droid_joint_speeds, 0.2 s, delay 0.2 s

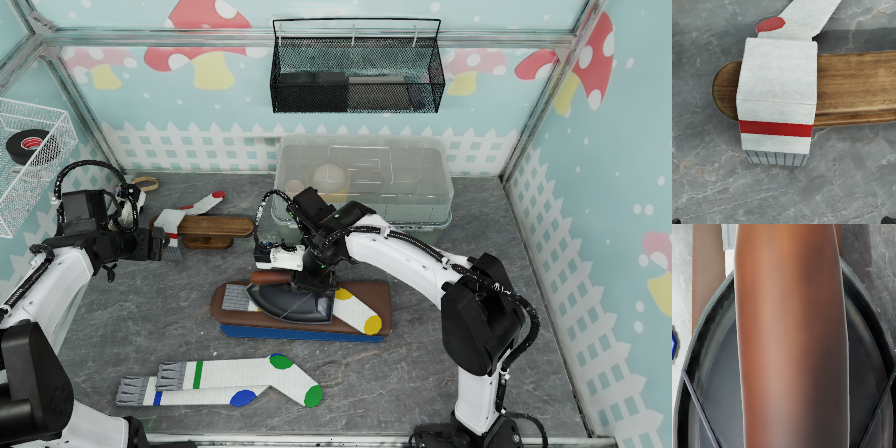R joints 40 107 90 -54 -16 -41, 296 6 142, 6 41 -91, 99 -12 2, 27. L joints 8 88 63 -25 12 15, 413 333 155, 64 -11 -76, -16 -99 0, 83. Camera -114 -30 871, 61 -6 -79, -7 -100 2

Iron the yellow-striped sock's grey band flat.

[0.19, 0.48, 0.69, -0.24, 0.08, 0.17, 1.00, 0.00, 0.00, 0.00, 0.00, 0.00, 0.00, 0.11]
